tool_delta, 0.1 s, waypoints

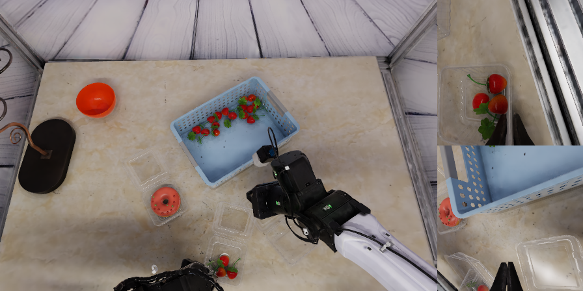R 83 665 137, -50 83 26, 86 43 28, 0. L -12 728 -52, 55 83 11, -23 28 -93, 6. Camera 761, 0 93 37, 100 0 0

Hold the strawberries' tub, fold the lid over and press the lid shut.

R467475496499499502500 L500500500500500500498
